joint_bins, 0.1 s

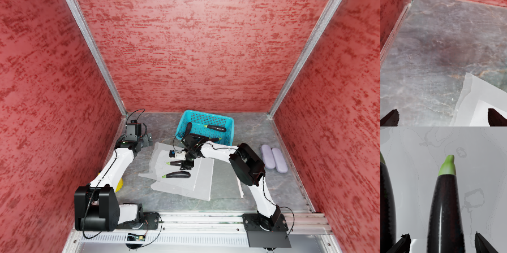R joints 47 127 90 -30 -21 -38, 296 104 30, 1 49 -87, 100 0 1, 65. L joints 0 76 54 -25 -11 -11, 366 332 173, 66 19 -73, 26 -96 -1, 91. Camera -116 49 880, 64 1 -77, 1 -100 0

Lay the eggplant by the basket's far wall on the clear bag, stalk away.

127 124 131 124 128 127 186 128 128 128 128 128 128 254
